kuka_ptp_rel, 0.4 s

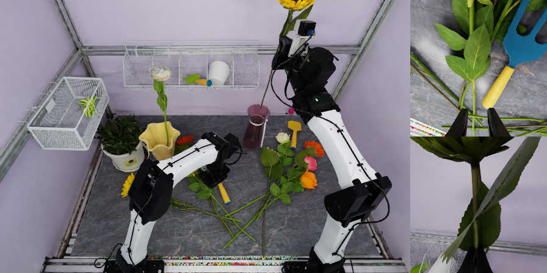R joints 17 106 121 -1 5 0, 533 -168 545, 96 17 24, 19 -98 -4, 4. L joints -44 118 101 -74 0 -84, 284 34 94, -1 1 -100, 64 -76 -1, 20. Camera -139 64 889, 64 0 -77, 0 -100 0

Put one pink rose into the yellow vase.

R: PTP_REL {A1 -0.47, A2 -0.33, A3 -10.08, A4 6.01, A5 1.07, A6 1.39}
R: GRIP(0.0)
L: PTP_REL {A1 3.85, A2 -1.12, A3 -4.74, A4 5.46, A5 -7.71, A6 4.37}
L: GRIP(19.2)
